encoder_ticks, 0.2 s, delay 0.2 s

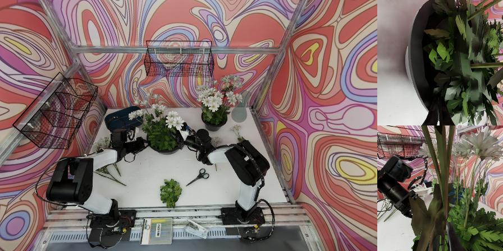R joints 35 104 46 61 -29 1, 353 40 200, 44 90 3, 90 -44 1, 5. L joints -5 88 39 8 36 -33, 364 175 90, 55 -64 -54, -5 -67 74, 4. Camera -145 -34 857, 64 -2 -77, -2 -100 1
2451,3236,2574,2738,1713,2054,5,1992,3047,2488,2135,2462,1674,4

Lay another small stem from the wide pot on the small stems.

2449,3217,2574,2722,1715,2050,4,1992,3054,2479,2095,2449,1671,3
